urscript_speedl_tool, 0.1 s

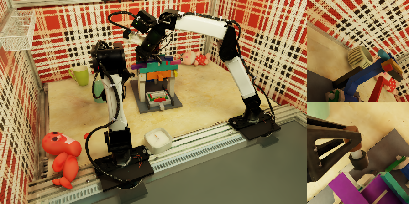R -65 389 893, -45 79 42, 42 -22 88, 0. L -146 474 939, 15 5 99, 63 -77 -6, 22. Camera 640, 0 58 82, 100 0 0

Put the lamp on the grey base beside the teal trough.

speedl(in_tool([0.000, 0.000, 0.000, 0.00, 0.00, 0.00]), a=5) # right
rq_move(255) # right
speedl(in_tool([-0.017, 0.000, 0.003, 0.00, 0.00, 0.00]), a=5) # left
rq_move(255) # left
